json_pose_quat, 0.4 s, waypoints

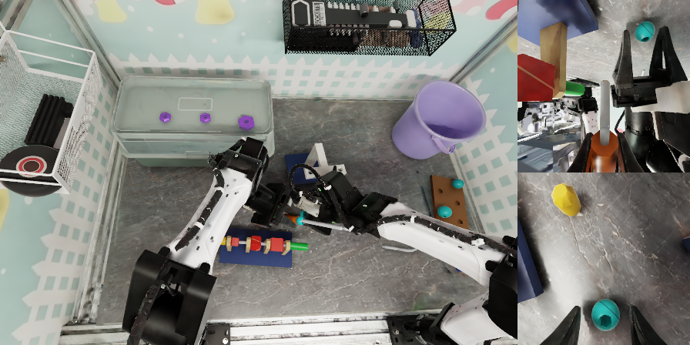R 307 -16 21, 17 38 -91, 91 -41 0, 45. L 266 51 147, -30 -75 -58, 90 -43 8, 18. Camera 127 179 750, 40 -8 -91, -4 -100 7
{"right": {"position": [0.307, -0.016, 0.021], "rotation": [0.116, -0.821, -0.529, -0.180], "gripper": 0.045}, "left": {"position": [0.266, 0.051, 0.147], "rotation": [0.275, 0.762, 0.459, -0.365], "gripper": 0.018}}

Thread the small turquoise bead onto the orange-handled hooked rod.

{"right": {"position": [0.310, -0.014, 0.016], "rotation": [0.116, -0.823, -0.524, -0.187]}, "left": {"position": [0.266, 0.051, 0.146], "rotation": [0.276, 0.762, 0.459, -0.365], "gripper": 0.000}}
